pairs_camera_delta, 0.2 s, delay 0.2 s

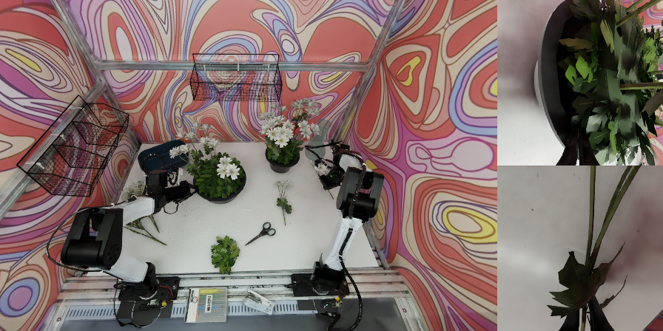R 371 104 986, -3 56 83, 90 -34 26, 5. L -230 104 910, 62 -8 78, 68 -44 -59, 4. Camera 857, 1 -64 -77

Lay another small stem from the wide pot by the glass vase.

R: position x=-2 y=+16 z=+5 rotation rx=-2.4 ry=-0.1 rz=+1.3 grip=-1 | L: position x=-4 y=+21 z=+7 rotation rx=-5.0 ry=-1.4 rz=-0.2 grip=-1
